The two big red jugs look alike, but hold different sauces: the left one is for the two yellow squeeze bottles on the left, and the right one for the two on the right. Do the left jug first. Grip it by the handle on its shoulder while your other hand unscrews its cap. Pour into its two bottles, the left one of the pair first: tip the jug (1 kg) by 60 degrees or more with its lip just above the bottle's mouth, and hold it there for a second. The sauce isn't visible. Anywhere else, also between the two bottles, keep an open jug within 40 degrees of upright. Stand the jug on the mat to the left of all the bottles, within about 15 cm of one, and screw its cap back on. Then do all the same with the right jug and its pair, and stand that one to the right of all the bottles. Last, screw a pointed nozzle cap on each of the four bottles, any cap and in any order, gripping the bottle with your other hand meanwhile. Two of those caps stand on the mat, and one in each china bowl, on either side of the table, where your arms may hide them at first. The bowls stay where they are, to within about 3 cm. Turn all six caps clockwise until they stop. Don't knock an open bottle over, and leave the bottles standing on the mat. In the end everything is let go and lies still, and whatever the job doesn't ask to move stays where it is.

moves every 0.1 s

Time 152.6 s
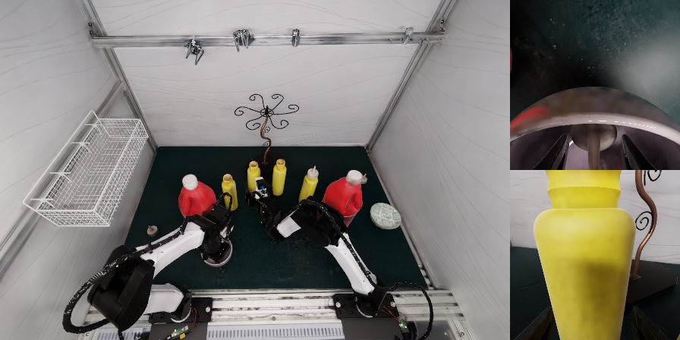C550 R502698399471498596596503529072 L467713326505600507586500449050

R498506502498500498500 L500505503
R499506501498500498500 L500503502
R499506500498500498500 L500503502
R499506500498500498500 L500503501
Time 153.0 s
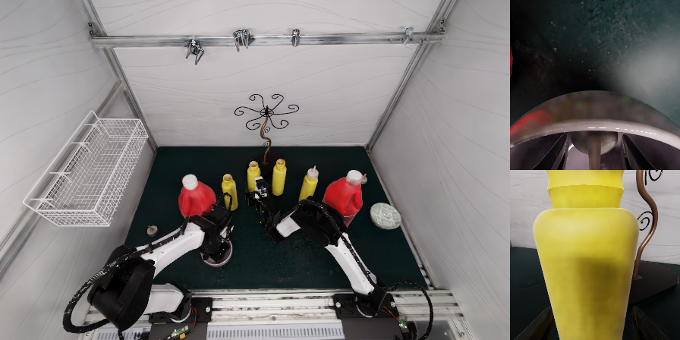C550 R502698399471498596596503529072 L467713326505600508586500449050

R499506501498500498500 L500503501
R499505500 L500503500
R499503500 L499502500
hold
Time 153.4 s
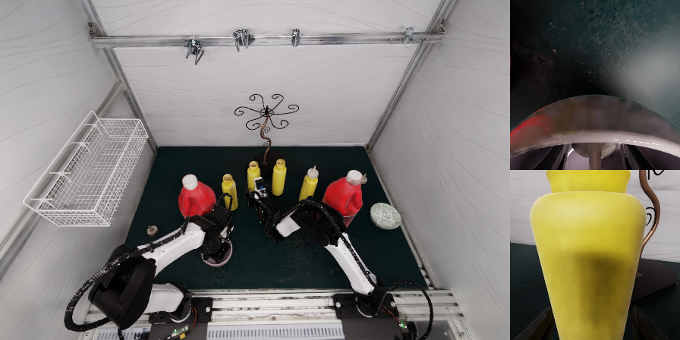C550 R501700399471500596596502529072 L468714326505600508586500449050

hold
hold
hold
hold
R500499500500500500472 L500500499499500500489
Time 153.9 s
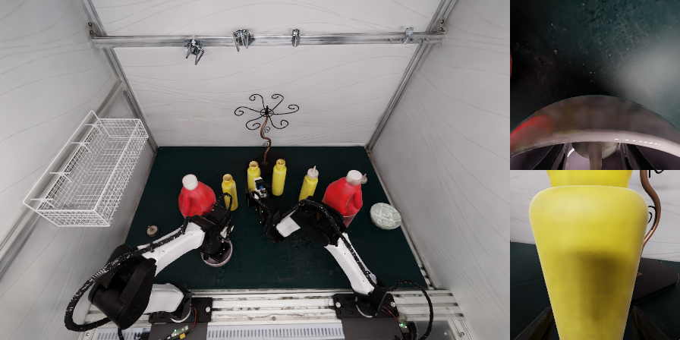C550 R501700399471500596596502529066 L467714326505600508586500449047

R500499500500500500472 L500500499499500500489
R500499500500500500485 L500500500499500500494
R500499500500500500495
R500499500500500500495
R500499500500500500495
R500499500500500500505 L500499500500500500507
hold
R500500500
hold
R499493500499499499500
R498485499
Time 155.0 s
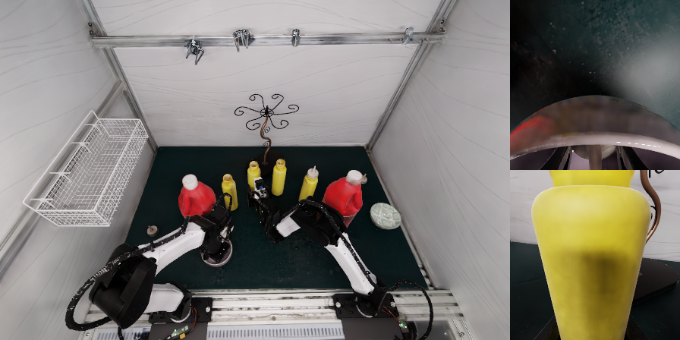C550 R501700399471500596596502529049 L467714326505600508586500449042

R496480497501495499500 L499500498499500501500
R494476494503491498500 L498500496
R493473488506483497500 L496491492496499502500
R495472484508478496500 L493482487494499503500
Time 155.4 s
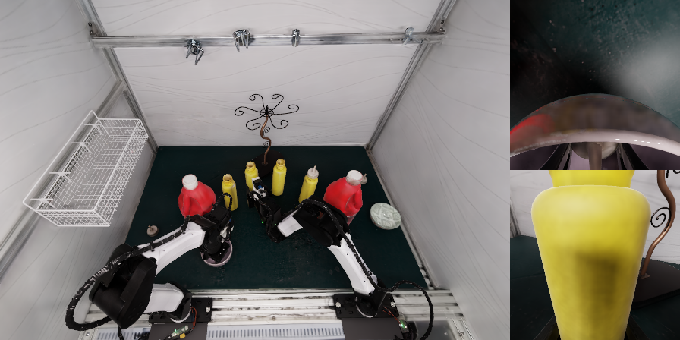C550 R500700397462504592592497538049 L467713326504600506586500449042

R497471481509475495500 L493458488495496503500
R497470479511473495500 L496438493498493502500
R496471477512472496500 L509427509504480500500
R495472475512471496500 L518429518507467500500
